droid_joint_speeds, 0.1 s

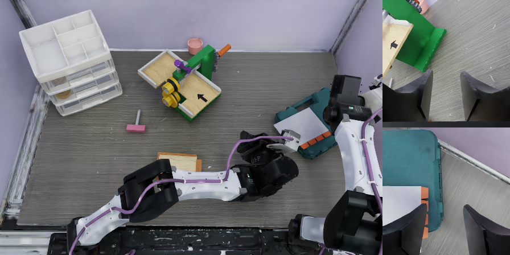R joints -12 75 62 -41 37 37, 289 -454 189, 33 -69 -65, -89 -46 4, 47. L joints -76 134 101 5 -72 10, 283 -177 147, 99 -5 -16, -13 -80 -59, 36. Camera -153 4 980, 49 -1 -87, -1 -100 0

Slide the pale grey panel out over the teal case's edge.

[0.00, 0.00, 0.00, 0.00, 0.00, 0.00, 0.46, -0.01, 0.04, -0.16, 0.43, 0.10, -0.49, 0.59]
